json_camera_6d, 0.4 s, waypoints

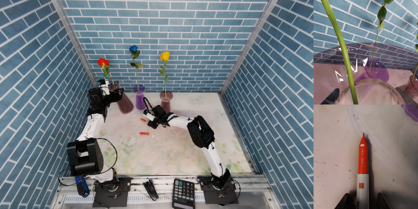R -53 144 1016, -55 26 79, 50 -66 56, 37. L -252 -88 836, 37 -57 74, 86 -10 -50, 70. Camera 888, 1 -64 -77
{"right": {"position": [-0.053, 0.144, 1.016], "rotation": [-0.670, -0.703, -0.240, 0.495, -0.664, 0.560], "gripper": 0.037}, "left": {"position": [-0.252, -0.088, 0.836], "rotation": [-0.356, -0.819, -0.450, 0.860, -0.099, -0.501], "gripper": 0.070}}

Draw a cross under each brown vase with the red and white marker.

{"right": {"position": [-0.052, 0.144, 1.017], "rotation": [-0.670, -0.705, -0.235, 0.498, -0.660, 0.562], "gripper": 0.000}, "left": {"position": [-0.252, -0.088, 0.837], "rotation": [-0.356, -0.819, -0.449, 0.860, -0.099, -0.501], "gripper": 0.029}}
